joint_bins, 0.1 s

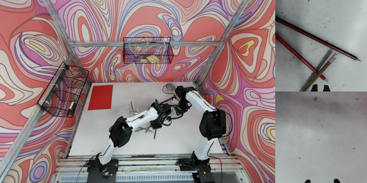R joints 9 110 91 -79 1 -9, 325 -254 105, -13 -4 -99, 31 -95 -1, 25. L joints -57 125 110 -75 0 22, 236 -50 88, 1 0 -100, -98 -21 -1, 6. Camera -84 69 904, 62 0 -78, -1 -100 -1

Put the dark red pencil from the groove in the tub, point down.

135 122 119 132 127 126 72 133 115 116 134 130 128 0
